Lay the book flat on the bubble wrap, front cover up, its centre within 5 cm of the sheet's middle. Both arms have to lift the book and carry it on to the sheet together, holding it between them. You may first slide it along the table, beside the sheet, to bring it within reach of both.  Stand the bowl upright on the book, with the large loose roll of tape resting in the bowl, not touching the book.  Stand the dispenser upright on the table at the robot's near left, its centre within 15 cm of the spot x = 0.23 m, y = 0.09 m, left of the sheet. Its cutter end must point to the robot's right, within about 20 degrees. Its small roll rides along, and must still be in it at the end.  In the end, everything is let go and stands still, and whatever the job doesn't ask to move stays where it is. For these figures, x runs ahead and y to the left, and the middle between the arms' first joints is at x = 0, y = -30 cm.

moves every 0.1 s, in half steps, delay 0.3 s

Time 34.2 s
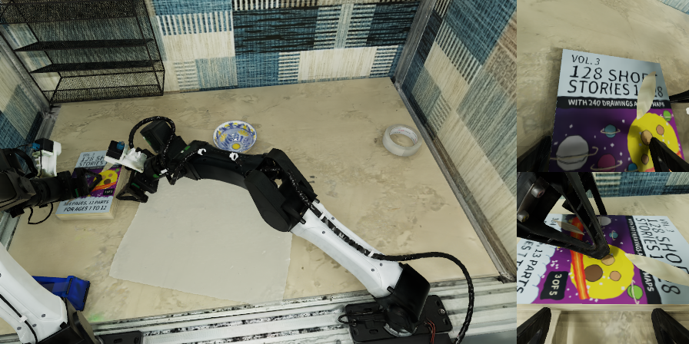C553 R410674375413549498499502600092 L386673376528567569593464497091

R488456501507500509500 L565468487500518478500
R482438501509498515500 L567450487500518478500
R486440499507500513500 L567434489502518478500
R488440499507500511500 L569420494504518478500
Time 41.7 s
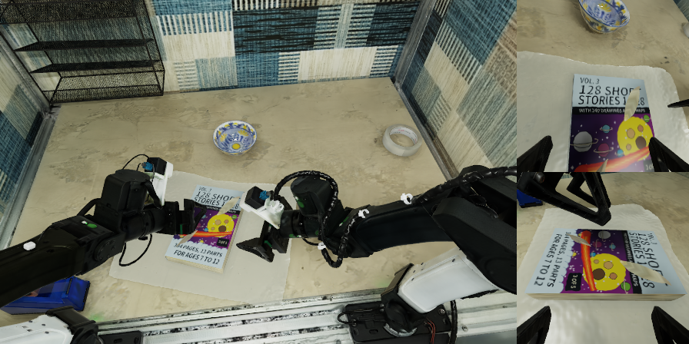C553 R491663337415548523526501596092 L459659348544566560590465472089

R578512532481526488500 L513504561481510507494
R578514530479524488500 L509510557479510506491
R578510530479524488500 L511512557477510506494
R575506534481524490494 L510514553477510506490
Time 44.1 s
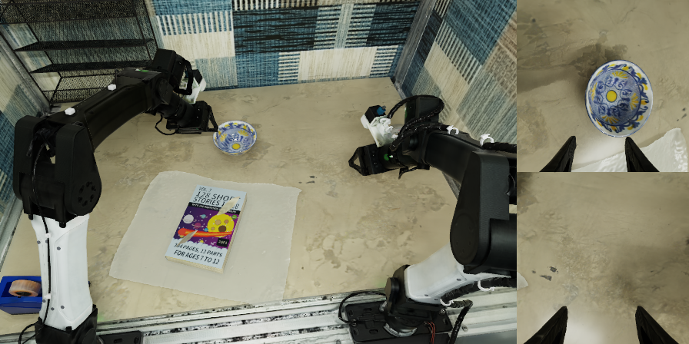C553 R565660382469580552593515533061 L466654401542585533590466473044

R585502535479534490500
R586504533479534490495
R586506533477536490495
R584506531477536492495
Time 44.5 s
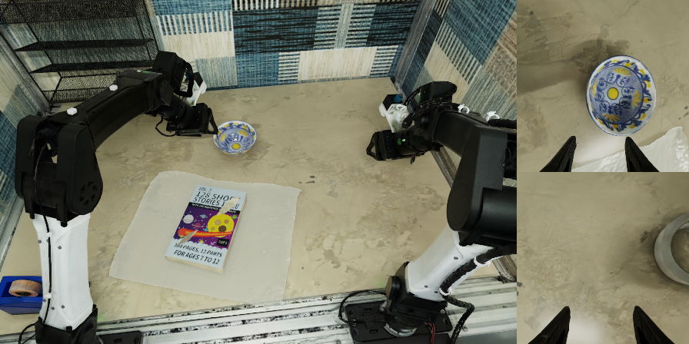C553 R576659389479584550597513520058 L466655401542585532590466474044

R586506531477536492500
R586506527477536492495
R582506525477536492500
R559508511481528492500
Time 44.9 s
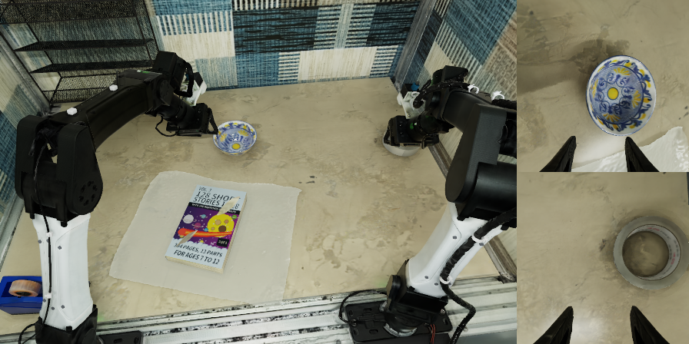C553 R588659397490588546599509504052 L466655401542585532590466474044

R550510504482524495500
R544512500482522495500
R548510506484522497500
R544508508486520495500
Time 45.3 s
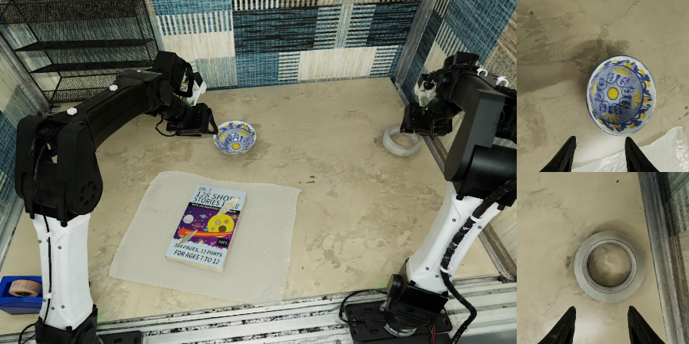C553 R599658403500591541599505489048 L466655401542585532590466474044

R532508499486516497500
R526508496488514497500
R524510498488514497500
R528510498488514497500
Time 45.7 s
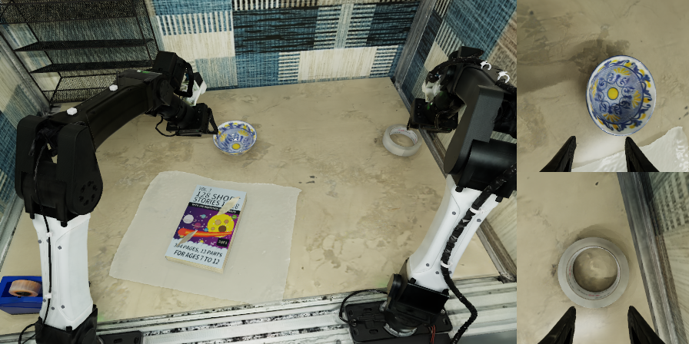C553 R604658405503593538598504483048 L466655401542585532590466474044

R528510500488514497500
R528510498490514497500
R526510498490512497500
R520510496490510497500
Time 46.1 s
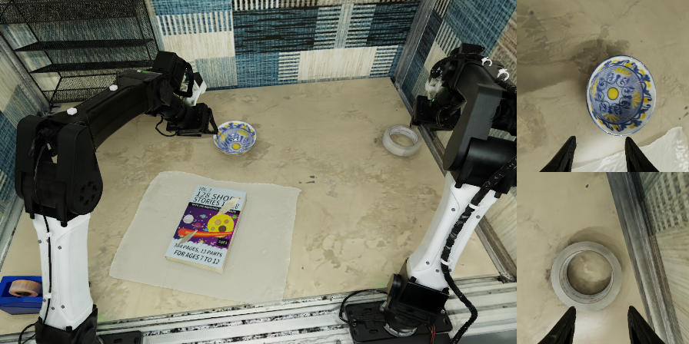C553 R606658407505593536598502480048 L466655401542585532590466474044

R517510493492508499500
R513510491492508499500
R511510491492508499500
R511508493494506500500
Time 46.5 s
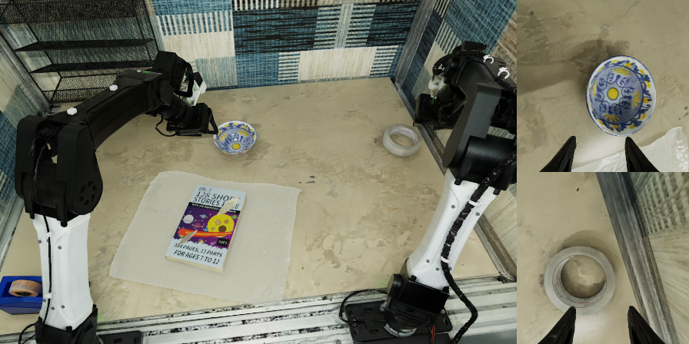C553 R609658408507594534597501477048 L466655401542585532590466474044

R510508495494506498500
R508508495494506498500
R506506496496504498500
R504502496
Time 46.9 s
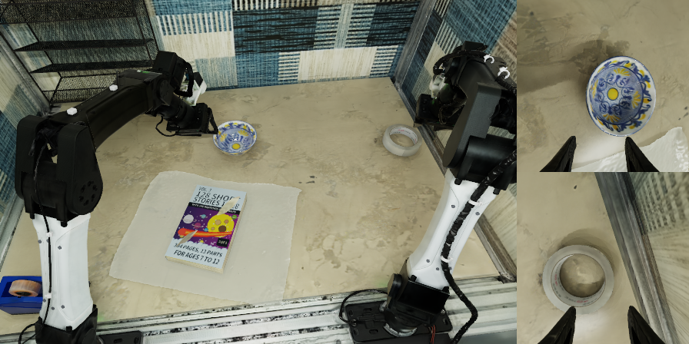C553 R609658407507594533597501476048 L466654401542585532590466474044

hold
hold
hold
hold
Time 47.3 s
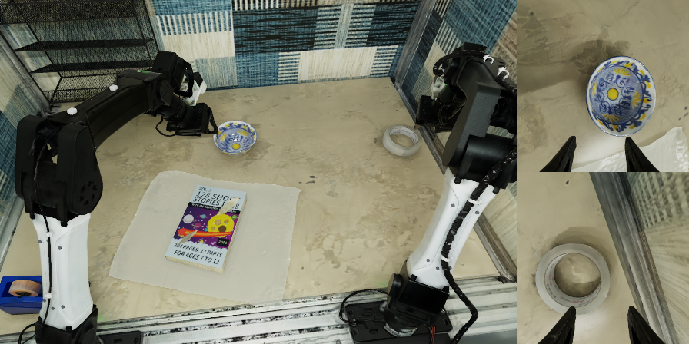C553 R610659406508595531596500474048 L466654401542585532590466474044

hold
R502522504 L505520512
R503544508 L510538525
R507570511 L515562541
R509594511 L518574552
R509594511 L520560554
R511578515 L520544552506500498500
R507546515 L517514539508500499500
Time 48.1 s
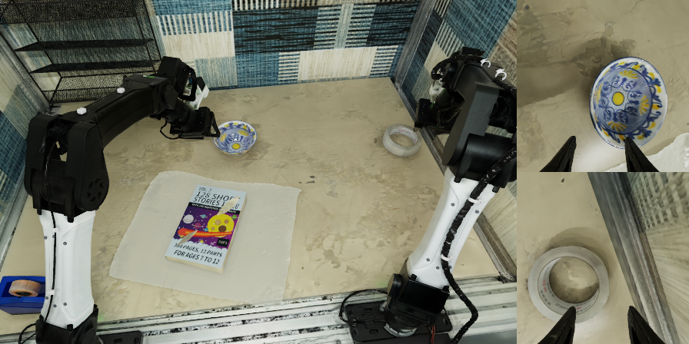C553 R611664407509595530596500473048 L467662404541586531590466474044

R505522514506498498500 L512498527508502499500
R501510508504498498460 L509490515506502498460
R500508504502498500460 L509488511506502500460
R500510502502498500471 L507490511504500500476
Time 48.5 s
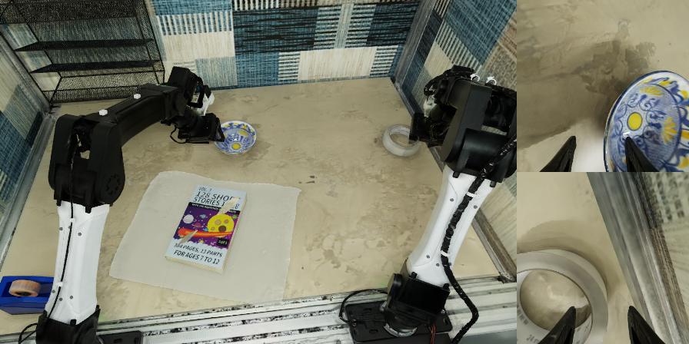C553 R612675408508595529596500473048 L468671409541586530590465475044

R498510502502498500485 L500502506502500504494
R498510500500498500485 L496504504502500504495
R498510500500498500485 L496504504502500504495
R498496500 L496492504
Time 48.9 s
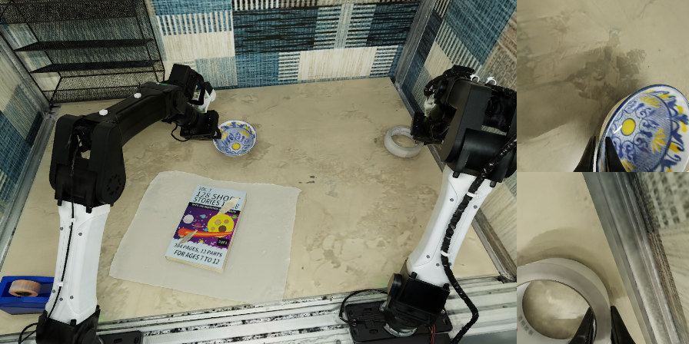C553 R612675408509595530596499472016 L470669410544584532589464474006

R498484500 L496480504
R498460500 L496456502
R498436498 L498434500
R498418498 L504422498
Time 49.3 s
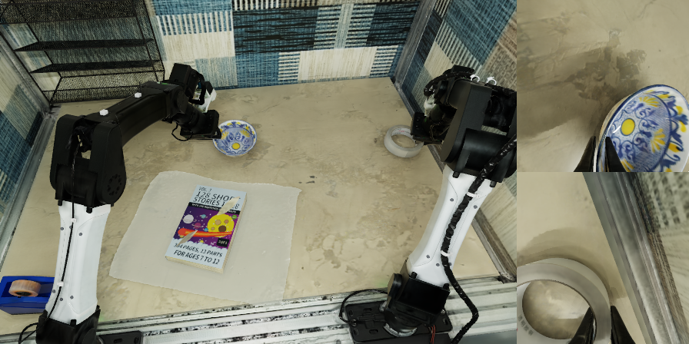C553 R612675408509595530596500472016 L470668410542585532590465474006

R500406502 L508412497503502492495
R498420500 L510432495501504492495
R496436496 L511454491501504492495
R497448492 L511468493501504492495
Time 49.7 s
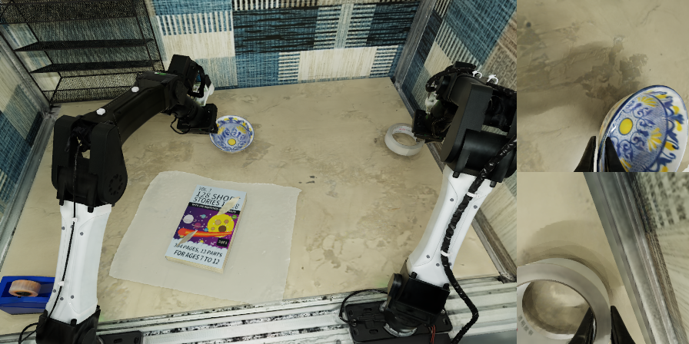C553 R612672409509595529596500473015 L468663411538587533592469475005

R498448496 L511476493501504490495
R498446500506500498490 L512474495503504490495
R500448502508500499490 L512472497503504490495
R502456504508500499490 L512474497503504490495
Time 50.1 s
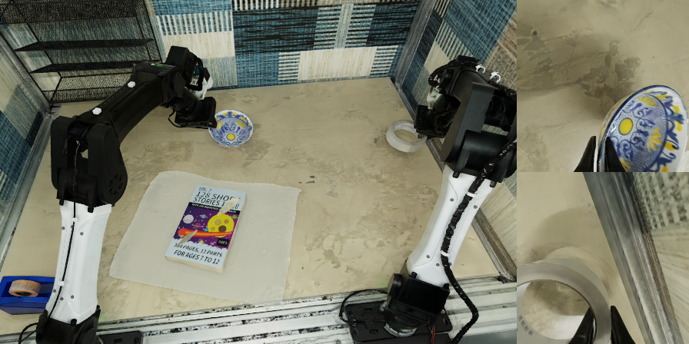C553 R612669408508596527596500473015 L468659411537587532592470476005

R502474504 L512474499503504490495
R500496502 L510474499503502492495
R496512500 L508476501504502494495
R496514498 L504478502
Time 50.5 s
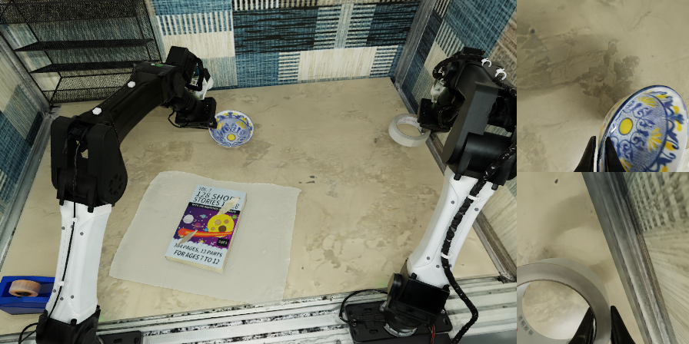C553 R612662408509595530596499473015 L469659411539587531592468475005

R496512500 L502478502
R498512500 L500480502
R498512500 L500480504
R498512500 L500486504
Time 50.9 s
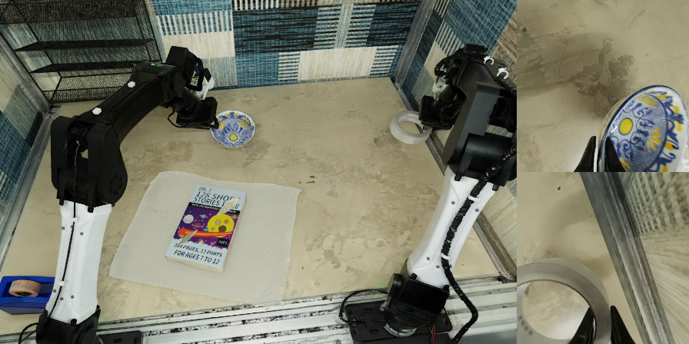C553 R613661408509595531596500473015 L470659410541586530590466474005

R498512498 L500496502
R500512498
R500512498 L500504502
R500512498 L500506500
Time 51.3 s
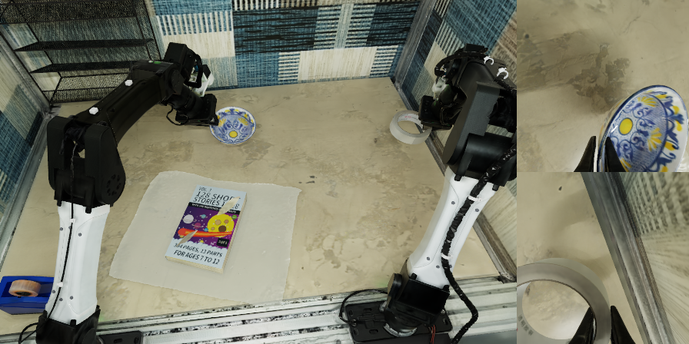C553 R612661409509595531596500473015 L470656410542585532590466474005

R500512498 L500506500
R500510500 L498506500
R500510500 L498506500
R500506502 L498506500
L498506498
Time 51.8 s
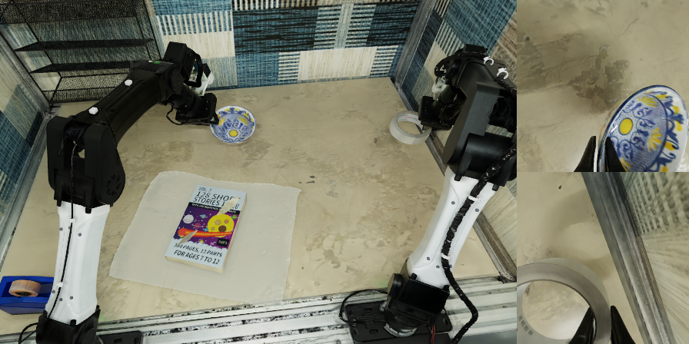C553 R612662408509595531596500473015 L470655411542585533590466473005

L500504500
hold
hold
hold
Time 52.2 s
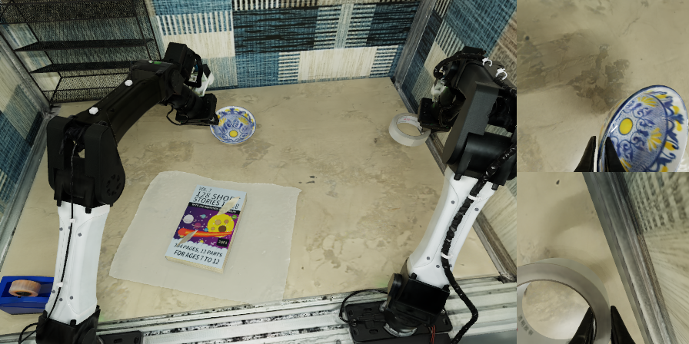C553 R612663408508595530596500473015 L470656410542585532590466473005

R481494490500494498490 L496498480498494500495
R461492481500488498490 L491494459496488498495
R440484469500482498490 L485490435496482496495
R426460470504476496490 L488474431500478494495
R419434479512474495490 L491464435505474492495
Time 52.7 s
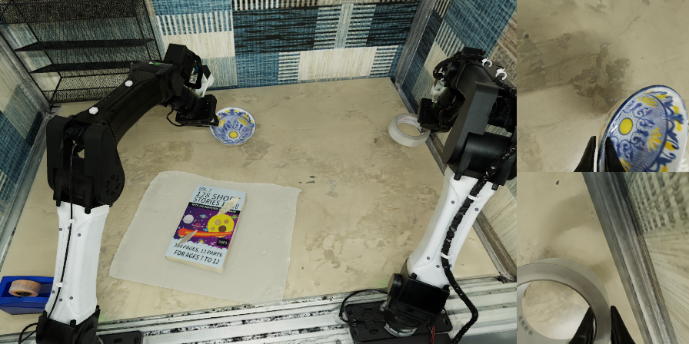C553 R612665407508595529596500473015 L469657409542585532590466474005

R419430481514474495490 L495464441507474493495
R420440475512474497490 L493472441504472494495
R420452469510474497490 L489482437502470494495
R420458467508474499490 L487486435500470496495
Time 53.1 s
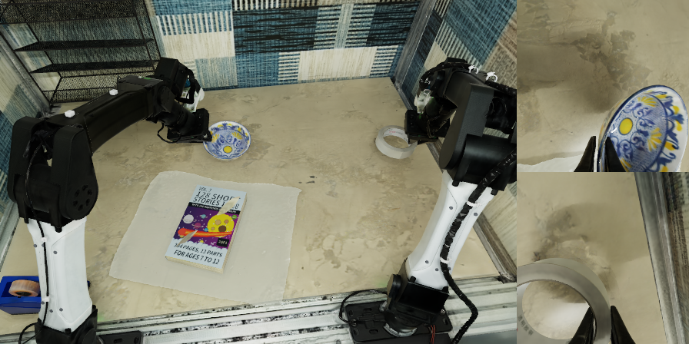C553 R599665400504596527599500485015 L466655393540586532591462485005

R420458467508474499490 L485488435498470496495
R420454471508474499490 L485486437500470494495
R420456467508474499490 L483488434500470494495
R419458465508474499490 L483492432498468496495
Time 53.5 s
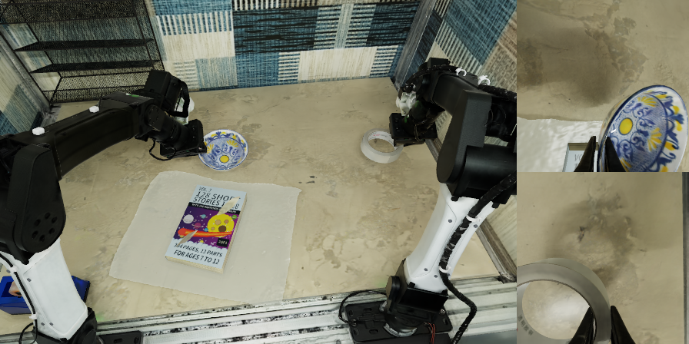C553 R589662395501596527600500496015 L465652382539585535592460495005

R419460461506474498490 L485492435498468496495
R421460462506474500490 L483496434498468496495
R421462460504476500490 L481502432496468496495
R421464454502476500490 L480506430496468496495
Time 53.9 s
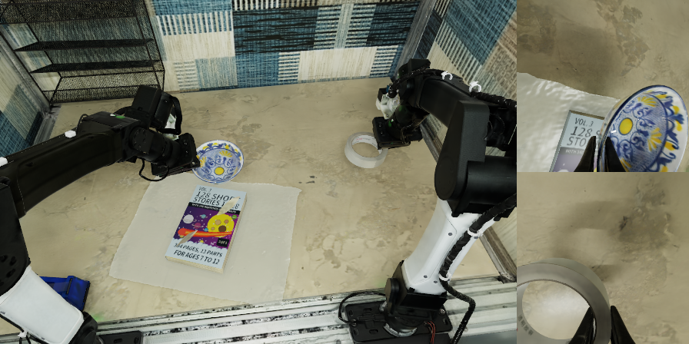C553 R576659390498596529600499510015 L462650369537584539590457507005

R420466451502476500490 L479510432496468498495
R422468450500476500490 L480514430494468498495
R424468448500478500490 L477518432494466498495
R426470448500478500490 L475534436494468500495
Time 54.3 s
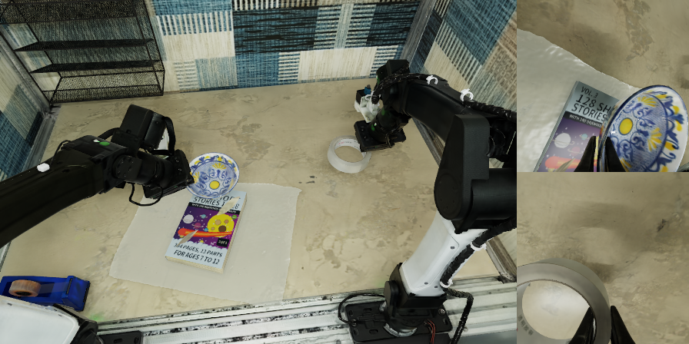C553 R563656386494595530597499523015 L461648356535584542587454518005

R428470446500480498490 L475550438492468501495
R430470448500480498490 L479566462494474504495
R432470448500482498490 L485570489496480504495
R434472449500482498490 L489556511502484502495
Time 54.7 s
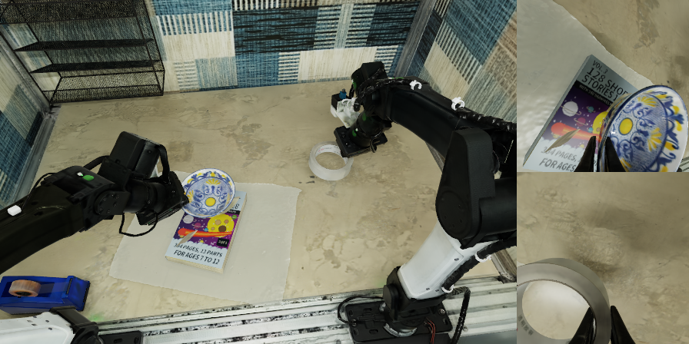C553 R550654380489595529593499537015 L459650343534583544583451528005

R434472449500484498490 L494542520506488502495
R436470449500484498490 L496526522506490502495
R436468451502484498490 L496518520504492504495
R435464455502484498490 L497514518504494504527
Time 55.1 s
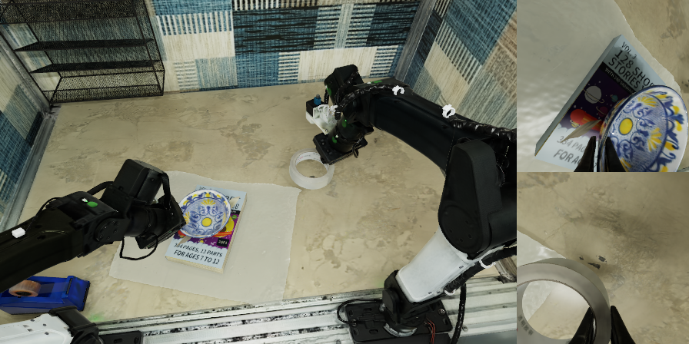C553 R537651374485595526587500550015 L457659337531585543581453535005

R435458459504484500490 L495514514502494506527
R433454462506484500490 L488492505500494506520
R433456464506484500490 L479474490495494510500
R435462463504484498490 L462450493497500516500
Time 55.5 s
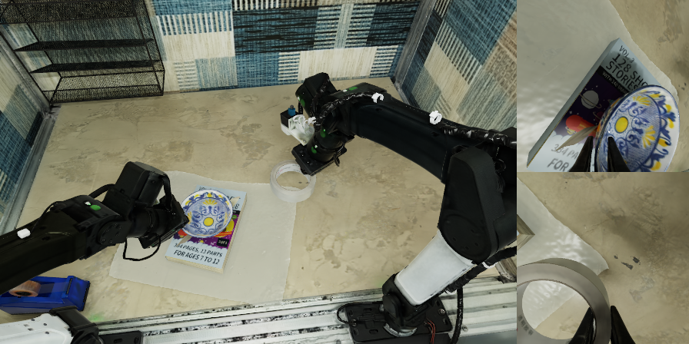C553 R523650365482596522579501562015 L458659339533582546579449534030

R435468463502484498490 L450432498500504520500
R460478475500490496490 L452458498498504522500
R458484475500490496490 L439484505498512530500
R454486472500488496490 L427508510495520540500
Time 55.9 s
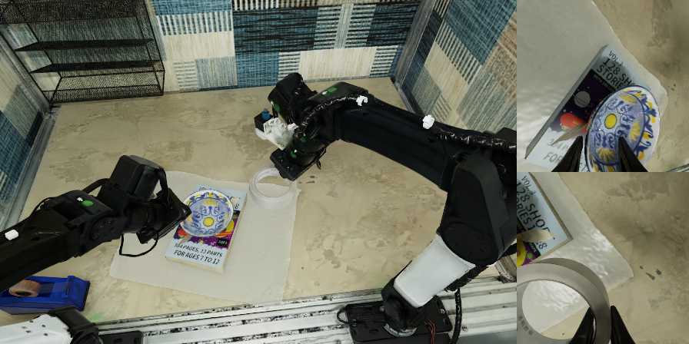C553 R512646360478595522572500570015 L457652340533581548579448533031

R437486465502484498490 L412504525498526546500
R427490460502480498490 L417496533500532546500
R438492467502484498490 L421496532500538546505
R450492476502488498490 L423496532500540546505
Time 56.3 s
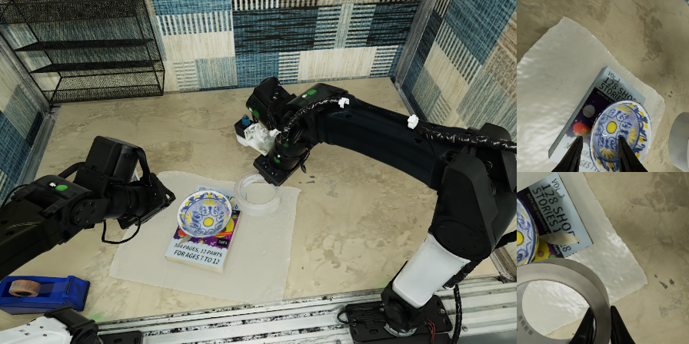C553 R503646356478596519565500576015 L449645344526582551584454529031

R473488488 L425496532498540546500
R488486497 L431498529498538544500
R498484502 L450502518495532534500
R500482502 L459506513496528530500
